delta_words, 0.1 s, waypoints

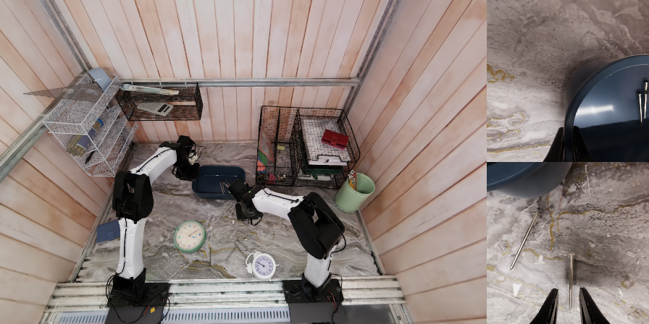R 13 852 404, -6 97 23, 99 2 17, 20. L -234 827 575, 19 98 12, 98 -18 -5, 5. Camera 882, 0 77 63, 100 1 0

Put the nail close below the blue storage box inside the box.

R right 1 down 2 away 1 tipaway 1 tipright 1 close 1 L left 1 down 4 near 1 tipnear 1 ccw 1 tipleft 1 close 5
